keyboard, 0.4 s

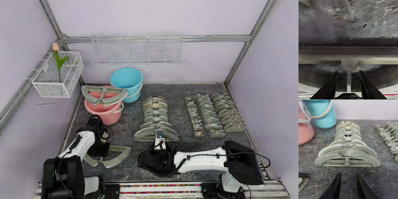R 49 747 332, -2 48 88, 100 0 3, 33. L -256 834 297, 0 100 -2, 100 0 -8, 46. Camera 864, 0 77 64, 100 0 0

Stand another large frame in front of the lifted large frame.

L> x21
